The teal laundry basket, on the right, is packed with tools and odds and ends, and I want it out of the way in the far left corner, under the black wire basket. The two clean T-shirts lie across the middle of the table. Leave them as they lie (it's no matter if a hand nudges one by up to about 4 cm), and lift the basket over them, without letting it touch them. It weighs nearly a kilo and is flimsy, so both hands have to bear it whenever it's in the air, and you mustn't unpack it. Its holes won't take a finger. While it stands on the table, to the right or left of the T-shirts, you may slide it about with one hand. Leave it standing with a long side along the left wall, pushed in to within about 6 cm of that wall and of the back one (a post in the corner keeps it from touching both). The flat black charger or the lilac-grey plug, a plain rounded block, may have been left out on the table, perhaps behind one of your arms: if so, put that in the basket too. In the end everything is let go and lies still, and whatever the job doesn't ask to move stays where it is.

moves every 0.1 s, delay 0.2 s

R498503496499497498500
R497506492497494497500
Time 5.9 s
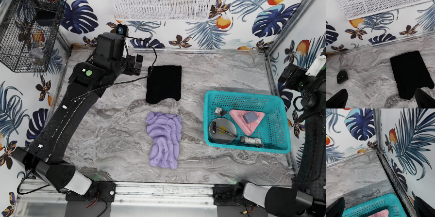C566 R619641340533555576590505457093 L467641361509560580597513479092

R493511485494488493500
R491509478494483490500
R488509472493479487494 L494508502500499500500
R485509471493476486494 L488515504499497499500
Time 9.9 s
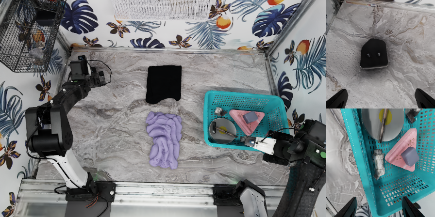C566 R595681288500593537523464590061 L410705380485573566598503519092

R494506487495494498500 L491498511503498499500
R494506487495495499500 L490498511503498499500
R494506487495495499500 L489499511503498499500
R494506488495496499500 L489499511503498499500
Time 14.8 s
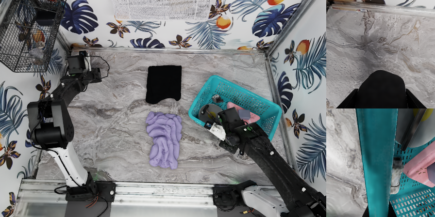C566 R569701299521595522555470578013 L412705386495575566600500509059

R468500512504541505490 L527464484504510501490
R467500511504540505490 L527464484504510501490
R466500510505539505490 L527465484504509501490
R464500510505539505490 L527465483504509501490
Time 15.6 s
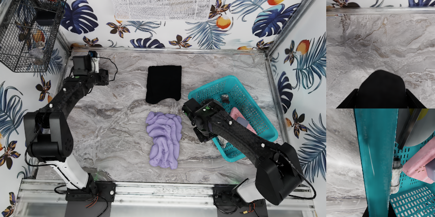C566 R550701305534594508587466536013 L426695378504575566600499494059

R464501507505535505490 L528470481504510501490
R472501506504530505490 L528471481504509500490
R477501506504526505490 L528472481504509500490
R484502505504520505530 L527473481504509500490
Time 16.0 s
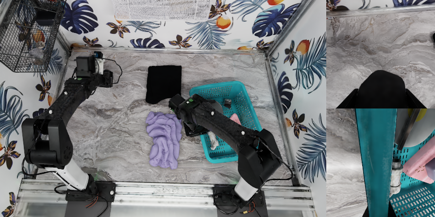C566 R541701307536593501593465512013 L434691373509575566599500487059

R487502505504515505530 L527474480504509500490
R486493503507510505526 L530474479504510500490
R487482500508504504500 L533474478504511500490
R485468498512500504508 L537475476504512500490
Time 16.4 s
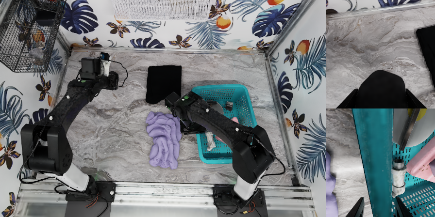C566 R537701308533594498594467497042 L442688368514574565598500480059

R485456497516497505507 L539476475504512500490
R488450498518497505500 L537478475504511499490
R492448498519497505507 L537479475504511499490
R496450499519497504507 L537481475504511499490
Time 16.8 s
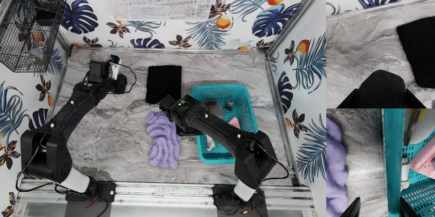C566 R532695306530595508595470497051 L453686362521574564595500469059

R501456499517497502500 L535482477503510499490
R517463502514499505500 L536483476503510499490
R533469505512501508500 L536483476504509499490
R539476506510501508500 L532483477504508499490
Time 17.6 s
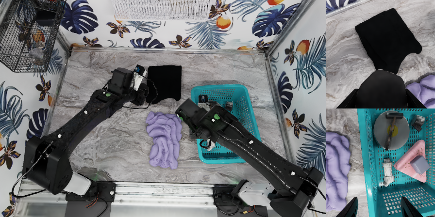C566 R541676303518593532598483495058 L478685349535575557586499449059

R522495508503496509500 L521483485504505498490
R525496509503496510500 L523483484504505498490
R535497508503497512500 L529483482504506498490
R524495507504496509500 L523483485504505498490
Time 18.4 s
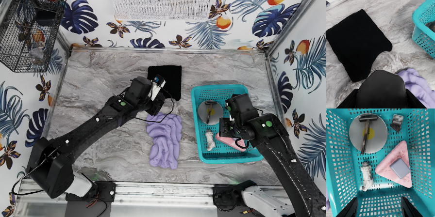C566 R565677304505594533600497492058 L495685338543575551577499437059

R519494509506493509500 L526486490503505498490
R521495510506492510500 L526487490503505498490
R534495510506495512500 L532486488503507498490
R523494509506494509500 L526485490503506497490
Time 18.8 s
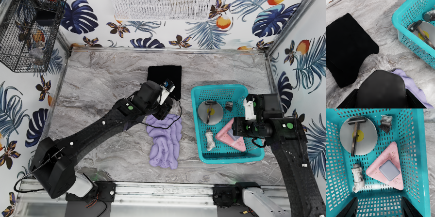C566 R576677304498594534599505490058 L503684333546574548573500431059

R520494510506491509500 L527485489503506497490
R522493512507491510500 L528486489503506497490
R534492512507494511500 L534486487503507497490
R524490511507494508500 L528486489503506498490
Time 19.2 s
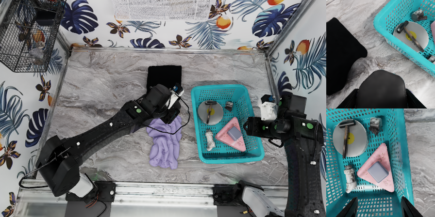C566 R587678304490593535598514490058 L512684329550574545567500426059

R514496514508493509500 L525486489503505498490
R508501516508493510500 L522485492503504497490
R510505518508495511500 L522485492503504497490
R513505518508497510500 L521486492502504498490
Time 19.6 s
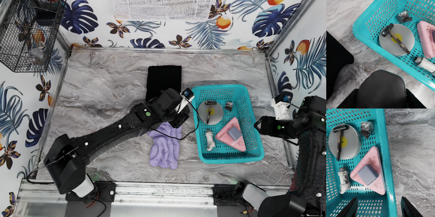C566 R597680305483591537597522491058 L521684324553574541562500421059

R510502518509497508500 L518486493502503498490
R504501516508497506500 L514486495502503498490
R500500515508498505500 L511487496502502498490
R498501514507499505500 L509487497502502498490
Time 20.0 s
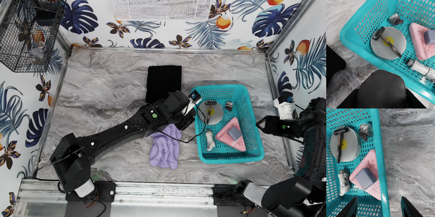C566 R601684308474589538595531492058 L527684321555574539558500419059

R497503512506499505500 L509487497502502498490
R497504512505499505500 L509487497502502497490
R497504511505500505500 L510486496503502497490
R498502510504500504500 L509486497503502497490
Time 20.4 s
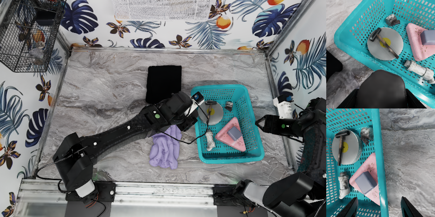C566 R601685310472587540594533494058 L529684320555574538557500418059

R498499509504500504500 L507486498503501497490
R499497509504500503500 L505485501503501497490
R498497508504500503500 L504484502503500497490
R498496507504500503500 L504484502503500497490
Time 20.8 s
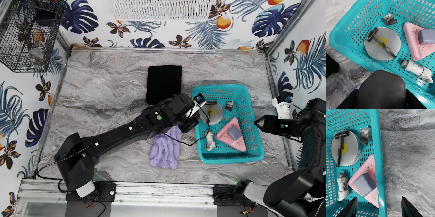C566 R601687311471587541594534495058 L530685319556575537556500417059

R498496507504500504500 L504485502503500497490
R498497505503501503500 L503487501502500497490
R499498504 L502490500
R500498502 L501492500
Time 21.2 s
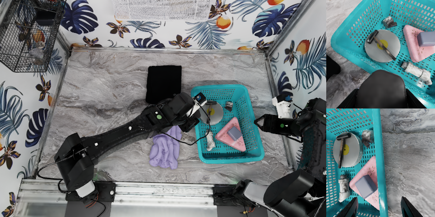C566 R600687312470585542593535496058 L531683320556574538556500417059

L501492500
L501493500
L501493500
L501493500
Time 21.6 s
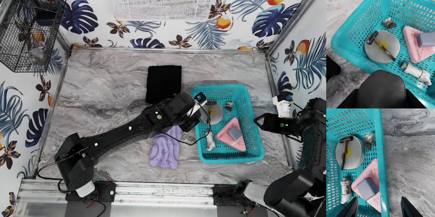C566 R600686313469584544593537496058 L531683320557573538556500417059

L500494500
L500494500
L500495500
L500496500
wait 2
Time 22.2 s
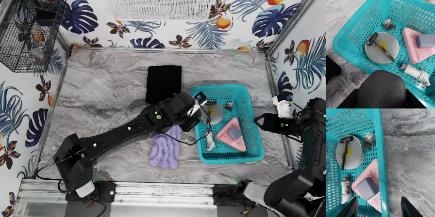C566 R600686313469584544593537495058 L531682319557572538556500417059

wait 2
L508501499500499500490
L516502498500497500490
L530503496500495501490
L539511496499492502490
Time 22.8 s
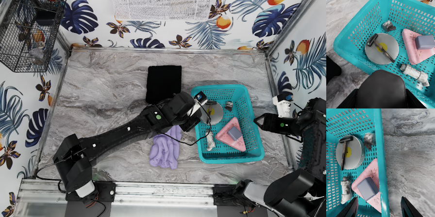C566 R600686313469584544593537495058 L532680319558571539556500417059

L533524497497492505490
L528534497495490508490
L527535498495488509490
L532530499496487508490
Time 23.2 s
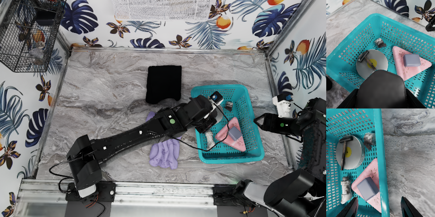C566 R600686313469584544593537495058 L546674316561566543559499419059

L533535499496488507490
L530544500496488508490
L517546503496490509490
L509556508497492510490
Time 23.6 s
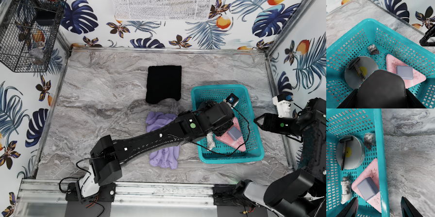C566 R600686313469584544593537496058 L560675315558566548565497424059

L504561510497494510490
L505564513498496509490
L507566515498497507490
L507566516499498506490
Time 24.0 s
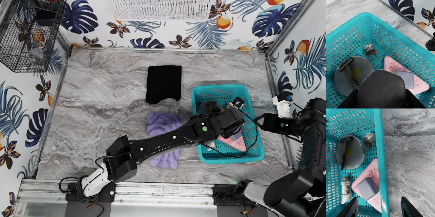C566 R600686313469584544593537496058 L566684315553569550570498428059

L508563516499498505490
L507557516500498504490
L505553517500498504490
L502543515500499503490
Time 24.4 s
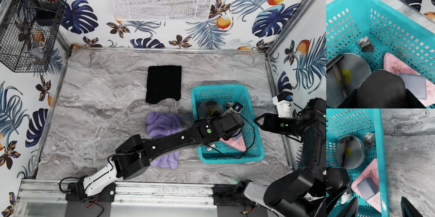C566 R600686313469584544593537495058 L569698317551571549570499429059

L500535513500499503490
L499531511500499503490
L498532509499499504490
L497533507499499505514
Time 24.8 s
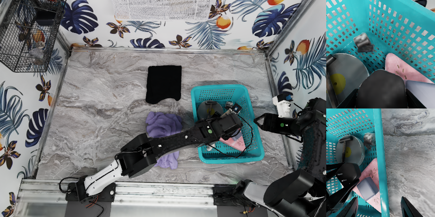C566 R600686313469584544593537495058 L571704319551570550571498429059

L495533507499499506513
L494532506499500506512
L493532506498499506500
L492534505498499507500
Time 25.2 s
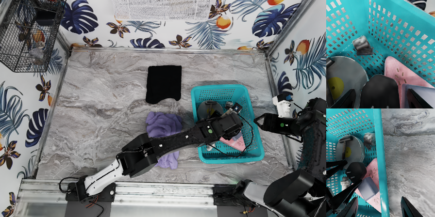C566 R600686313469584544593537495058 L573704320553568550571497430070

L491535505498499508500
L488522501498500507500
L486507497498500507500
L483486490498501506500
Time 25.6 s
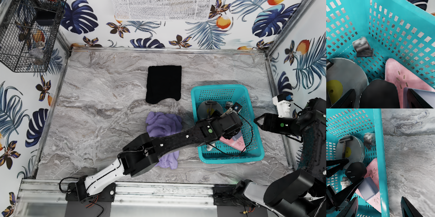C566 R600686313469584544593537495058 L573706322552568551571497430070

L482467486499501505500
L480449483499501503500
L481433483
L481426483
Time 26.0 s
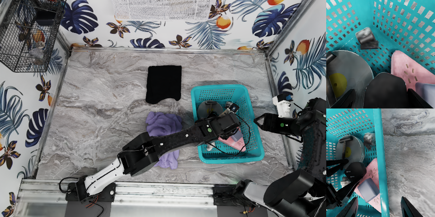C566 R600686313469584544593537495058 L569708321548573550572500430070

L481428481
L478435480
L475440479500499501500
L469453480496492498500
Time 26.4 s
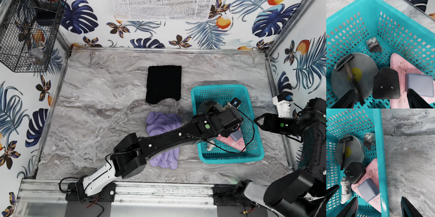C566 R600686313469584544593537495058 L565691319548572550572500430070

L467463482492486496500
L462477484489480494500
L458489484487478494500
L454496484486476494495
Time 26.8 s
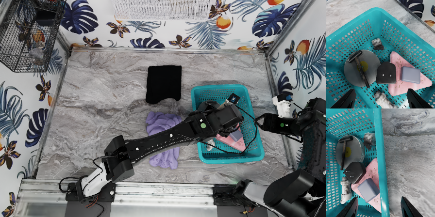C566 R600686313469584544593537495058 L559679316547572551576496435070

L455495485486475493495
L457491488487474491495
L458491489487474490500
L461496492487474490500
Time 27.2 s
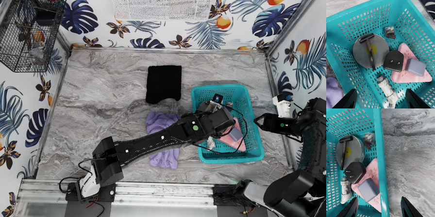C566 R600686313469584544593537495058 L548681312539578549588485454066

L465500496487475491500
L473500497490481494500
L479502497491484495500
L483502496492486496495
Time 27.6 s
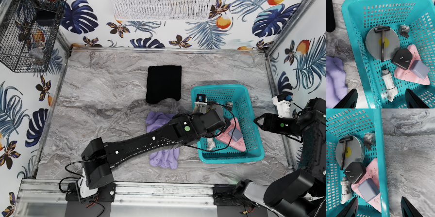C566 R600686313469584544593537495058 L539682312534581549594474478065

L485503496492488496500
L485504497493489497500
L486505496493491498500
L488506495494492499500
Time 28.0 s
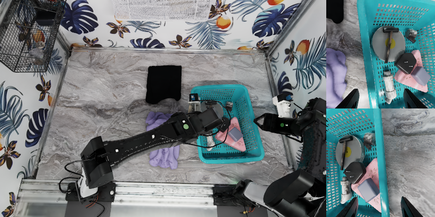C566 R600686313469584544593537495058 L537684313532582548594468492061

L489507495494493499500
L489509496494493500500
L489509496494495500500
L490508496495497501500
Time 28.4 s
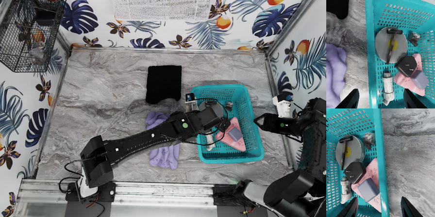C566 R600686313469584544593537495058 L536685313531582547594465501061

L491508494496498502500
L492507494497499502500
L492507493497499503500
L493506493497499503500
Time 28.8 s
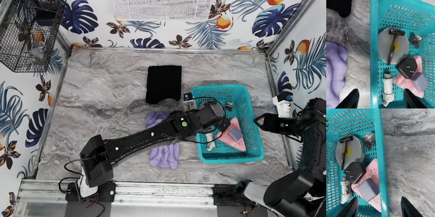C566 R600686313469584544593537495058 L535686314531583547593463504061

L494504494498500502500
L495502495
L496501496
L498496498
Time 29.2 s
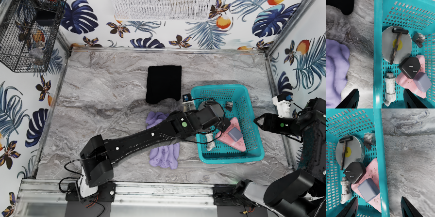C566 R600686313469584544593537495058 L534688313529584546594465506061

L500494499
L500494500
L500494500
L500494500
